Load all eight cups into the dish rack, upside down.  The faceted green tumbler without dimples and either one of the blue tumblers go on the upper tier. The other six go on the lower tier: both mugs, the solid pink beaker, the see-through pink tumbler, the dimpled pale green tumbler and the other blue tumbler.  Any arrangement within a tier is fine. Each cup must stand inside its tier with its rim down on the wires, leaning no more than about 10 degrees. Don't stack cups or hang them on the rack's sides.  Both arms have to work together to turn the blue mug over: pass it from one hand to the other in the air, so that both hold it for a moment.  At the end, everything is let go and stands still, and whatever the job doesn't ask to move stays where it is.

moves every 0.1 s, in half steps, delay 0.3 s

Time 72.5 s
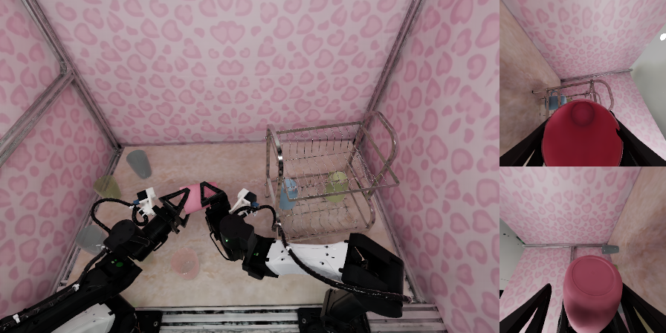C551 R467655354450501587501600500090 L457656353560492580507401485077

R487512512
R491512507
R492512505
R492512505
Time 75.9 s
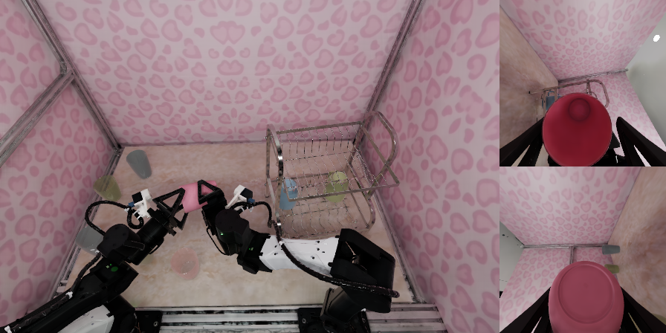C551 R465655357449501586500600499073 L454653349559488580505402482093

R551476421521496461490 L480548531482494542500
R543482443518498468490 L494538528482498536500
R548492452520500465490 L494524532485500535500
R554504452521500456490 L490520537487502536500
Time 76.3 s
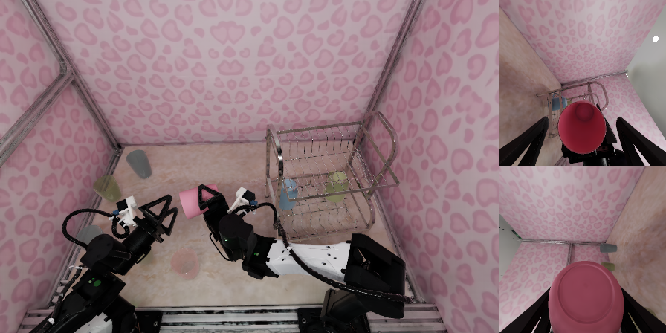C551 R467653350447502585509600503073 L446655346555492583512402483093

R547514456517500461490 L489514534489500530500
R557506455521498461490 L485516541488502532500
R566510456525500456490 L479518545487502536500
R551518466519500462490 L481510538489502528500
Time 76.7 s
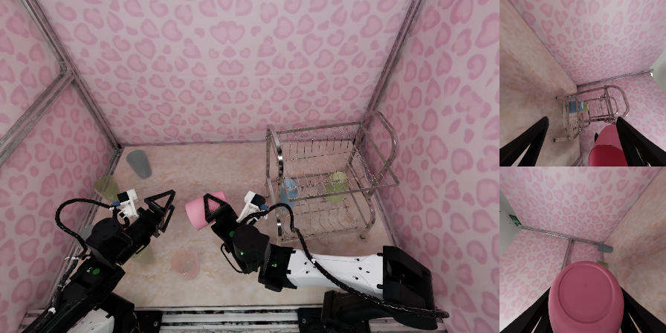C551 R475649341444501583524596515073 L443659354551511586532405493093

R556518470519500460490 L477514543487504529500
R560524476523500455490 L474522546485504533500
R551532479517500460490 L475508538490504526500
R556532482520500458490 L473506543489504528500
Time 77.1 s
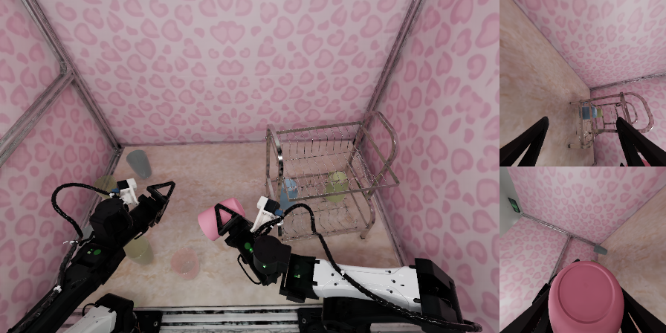C551 R483648335443500582535590524073 L439663361547523585544410500093

R559536486521502455490 L469514544486506531500
R552542487518502458490 L469510542488504527500
R560542495520502458490 L464514544487506529500
R566546501521504456490 L462520545484506530500
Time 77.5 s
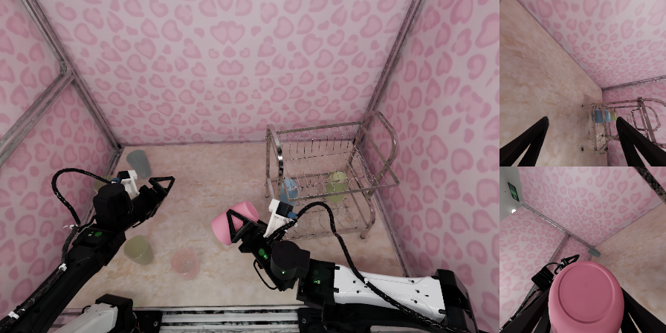C551 R492649332442501582548581533073 L434666369541536584557418507093

R559550503518502458490 L465518542486506527500
R559548507515504459490 L465518542485506529500
R560548512515504461490 L461520541485506529500
R557558513511504459490 L459518542485506529500
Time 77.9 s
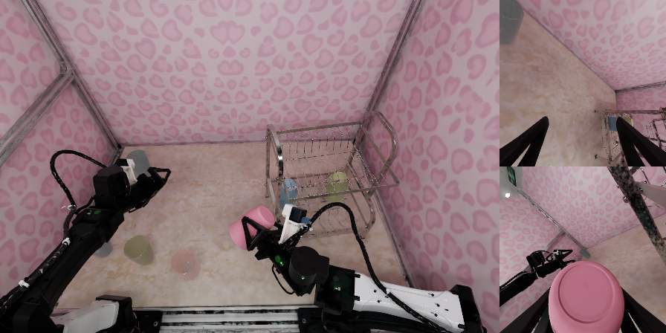C551 R505652331445501583562567540073 L426668380533548581569429514093

R560556516508506462490 L452520548484504530500
R560552516504508465490 L448524549484504532500
R554550516503506469490 L448522547484502530500
R555554514501508468490 L442524547484502532500
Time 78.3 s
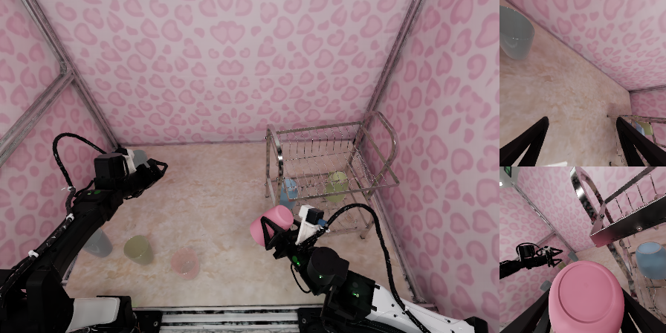C551 R517656335451502587574554540073 L420670387528557577578440516093

R555554512500508466490 L440526546483502534500
R550550510497508467490 L443526543484502532500
R548548508496510466490 L439530543482502532500
R547546507493510467490 L435534542479502533500
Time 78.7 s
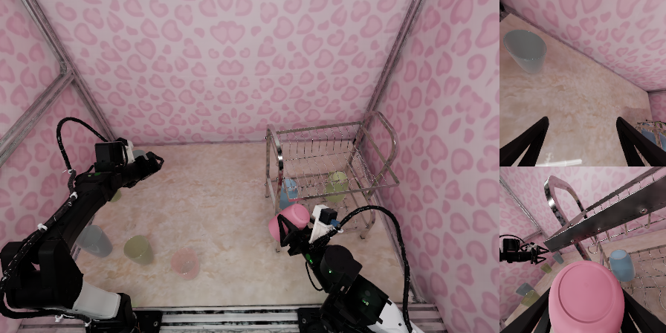C551 R528661338460505592583544534073 L413673396521564574586451518093

R543542505492508469490 L438532539480502531500
R549540506490512469490 L435536536480504531500
R547536505490512469490 L433540535477504532500
R540528502491510473490 L437538532478504530500
